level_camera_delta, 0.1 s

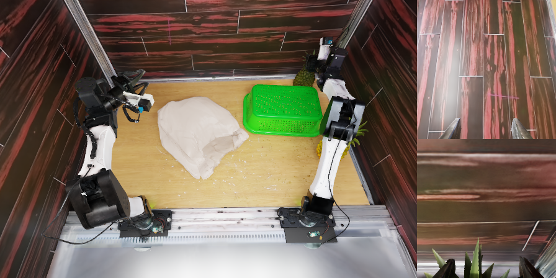R 479 691 872, -2 24 97, 100 -1 2, 56. L -237 524 567, 65 2 76, 0 100 -3, 46. Camera 884, -2 85 52, 100 3 0

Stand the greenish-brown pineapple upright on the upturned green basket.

R494513499494501501458 L500500500500500500500
